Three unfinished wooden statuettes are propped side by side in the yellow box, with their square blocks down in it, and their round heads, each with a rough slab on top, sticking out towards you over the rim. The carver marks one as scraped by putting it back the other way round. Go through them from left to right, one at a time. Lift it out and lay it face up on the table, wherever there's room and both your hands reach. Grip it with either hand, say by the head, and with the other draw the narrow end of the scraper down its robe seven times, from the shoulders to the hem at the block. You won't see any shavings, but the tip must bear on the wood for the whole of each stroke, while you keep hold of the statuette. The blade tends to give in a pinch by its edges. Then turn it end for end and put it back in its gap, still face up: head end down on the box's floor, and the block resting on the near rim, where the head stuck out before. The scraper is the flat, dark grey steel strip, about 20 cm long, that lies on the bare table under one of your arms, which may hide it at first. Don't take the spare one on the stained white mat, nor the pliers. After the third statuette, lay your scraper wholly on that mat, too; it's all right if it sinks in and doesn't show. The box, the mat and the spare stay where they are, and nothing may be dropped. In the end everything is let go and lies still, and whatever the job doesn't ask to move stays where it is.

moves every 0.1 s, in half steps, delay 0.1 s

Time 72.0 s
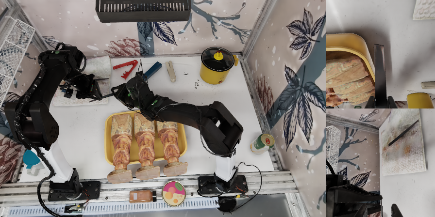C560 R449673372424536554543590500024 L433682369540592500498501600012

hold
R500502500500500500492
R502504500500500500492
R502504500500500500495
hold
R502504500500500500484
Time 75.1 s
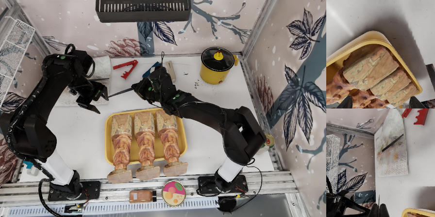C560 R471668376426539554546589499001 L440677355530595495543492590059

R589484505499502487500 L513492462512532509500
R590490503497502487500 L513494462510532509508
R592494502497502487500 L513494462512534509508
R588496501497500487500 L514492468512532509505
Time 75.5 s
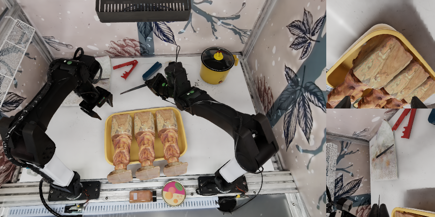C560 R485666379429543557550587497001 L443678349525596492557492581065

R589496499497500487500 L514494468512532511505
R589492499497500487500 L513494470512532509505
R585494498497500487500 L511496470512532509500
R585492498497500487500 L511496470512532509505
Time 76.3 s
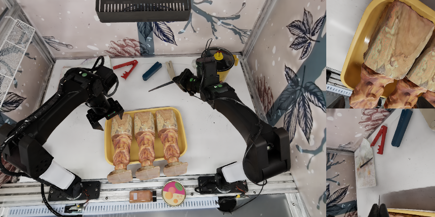C560 R514666383439552560559580490001 L451680337513599490582495557076

R580468503502498490500 L512496474513530507500
R582466503502498490500 L512496474513530507508
R582468501502498490500 L513496472513532507508
R578472500502500490500 L514494475513530507505
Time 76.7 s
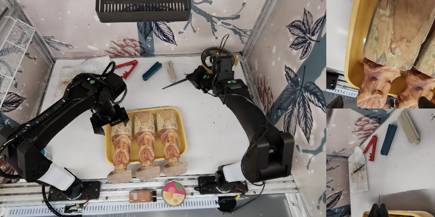C560 R528664386444555562563577488001 L455681331507599490591498542081

R574474501502500490500 L514496477513530507505
R565478501500500492500 L511496480513526505500
R557478502499498494500 L508494483513524505500
R547484503499498494500 L507492487512520503500
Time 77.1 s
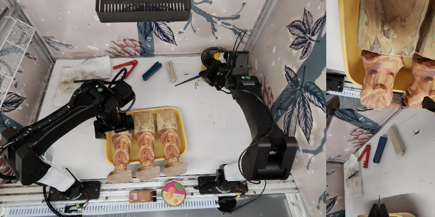C560 R541661388449556565566574487001 L458682326501600492596501527087

R536490503 L506492493510516502500
R526492502499498498500 L503494495508512502500
R522488501 L501494496508508500500
R518488502500500500500 L501494496508508500500
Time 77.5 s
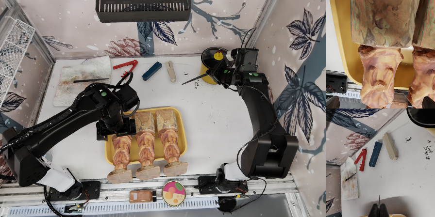C560 R547660389452558566568572487001 L460682323499600494598502519087

R518486502 L500492498508506500500
R517486504500502500500 L502490499508506500500
R517486504 L502490500509506498500
R516486504 L500490500507506498500
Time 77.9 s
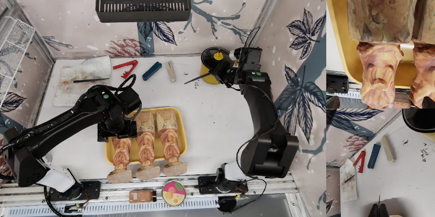C560 R550660390453558567568572486001 L461682322498600494599503516087

R512488503 L500490502507504498500
R506490499 L497490503507504498500
R502492499 L497490503507502498500
R502490499 L497490505507502498500
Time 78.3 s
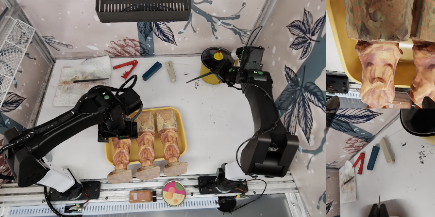C560 R552659390453558567568572486001 L461682321498600494599503515087

R502490499 L497490505507502498500
R502490499 L497492503507502498500
R500492498 L499496504
hold
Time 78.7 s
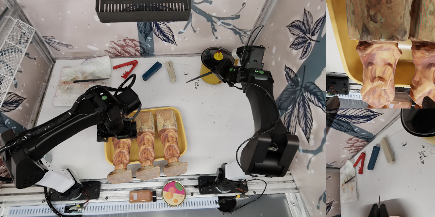C560 R552658390453557567568572486001 L460681322499600497599502514087

hold
hold
hold
hold
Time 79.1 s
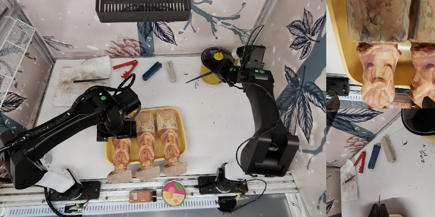C560 R552658390452558566568572486001 L460681322499600498599501514087

hold
L501532496
L504560493502500499500
L503564495
L513560505508500492500
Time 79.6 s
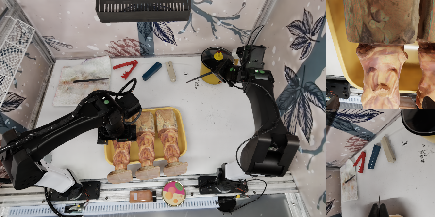C560 R552658390452558566568572486001 L459688320496600495599504512087

L521550517511498488500
L521550515511498488500
L521538515509498490500
L513530513506498491500
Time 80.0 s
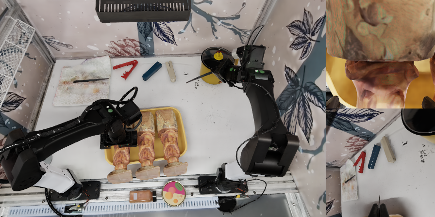C560 R552658390452558566568572486001 L460697320498600497599502511087

L508524510503498495500
L501524506
L499520504500498500500
L499520504
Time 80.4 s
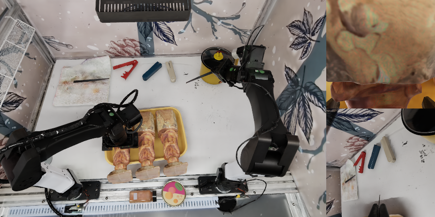C560 R552658390452558566568572486001 L460701320500600499599500511087

L497518503498498501500
L495520503
L493522502
L495518503
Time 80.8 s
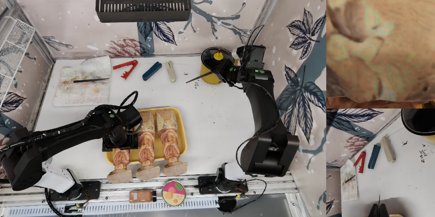C560 R552658390452558566568572486001 L460704320500600499599500511087

L497512503
L499508506
L497506505
L497506503
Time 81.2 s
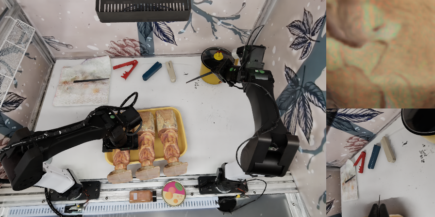C560 R552658390452558566568572486001 L460705320500600499599500511087

L495506503
L497506503
L498504501
hold
